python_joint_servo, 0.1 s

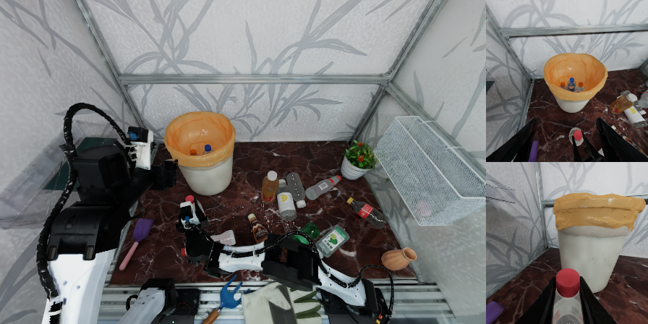R joints 78 144 99 58 62 -10, 276 244 179, 96 26 10, 26 -97 -1, 29. L joints 0 55 79 -49 6 2, 286 282 394, 90 -9 -43, -11 -99 0, 80. Camera -49 59 795, 64 0 -77, -1 -100 0
right.servo_j([1.359, 2.519, 1.722, 1.007, 1.082, -0.183])
right.gripper.move(0.029)
left.servo_j([0.000, 0.952, 1.379, -0.861, 0.100, 0.036])
left.gripper.move(0.080)

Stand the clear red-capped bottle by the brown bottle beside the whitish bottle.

right.servo_j([1.358, 2.549, 1.716, 1.042, 1.084, -0.183])
right.gripper.move(0.000)
